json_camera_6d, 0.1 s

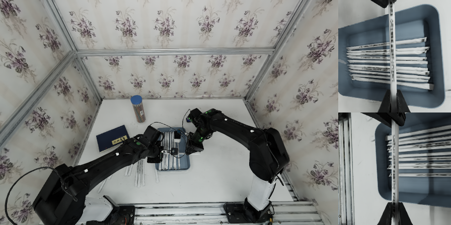R 94 202 726, -43 78 45, 3 -49 87, 7. L -34 209 732, 42 35 84, -3 93 -37, 7. Camera 789, 0 -65 -76
{"right": {"position": [0.094, 0.202, 0.726], "rotation": [-0.903, -0.387, -0.189, 0.027, -0.488, 0.872], "gripper": 0.007}, "left": {"position": [-0.034, 0.209, 0.732], "rotation": [0.909, -0.125, -0.398, -0.033, 0.929, -0.368], "gripper": 0.007}}

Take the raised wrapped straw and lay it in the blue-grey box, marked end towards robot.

{"right": {"position": [0.094, 0.202, 0.726], "rotation": [-0.903, -0.387, -0.189, 0.027, -0.488, 0.872], "gripper": 0.022}, "left": {"position": [-0.034, 0.210, 0.732], "rotation": [0.909, -0.125, -0.398, -0.033, 0.929, -0.368], "gripper": 0.005}}
